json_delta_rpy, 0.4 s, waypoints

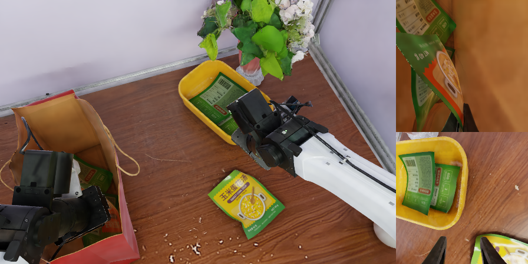R 418 -217 113, 45 -14 -88, -80 -51 -32, 43. L 354 135 152, 23 -26 -94, 7 -96 28, 6. Camera 154 -3 774, 44 -14 -89, -31 -95 -1

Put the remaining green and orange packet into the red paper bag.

{"right": {"position": {"x": 24.7, "y": -17.7, "z": -13.5}, "rotation": {"roll": -5.1, "pitch": 2.5, "yaw": -0.3}}, "left": {"position": {"x": -4.8, "y": 3.4, "z": -3.5}, "rotation": {"roll": 0.4, "pitch": 1.5, "yaw": 0.4}, "grip": 0.00}}
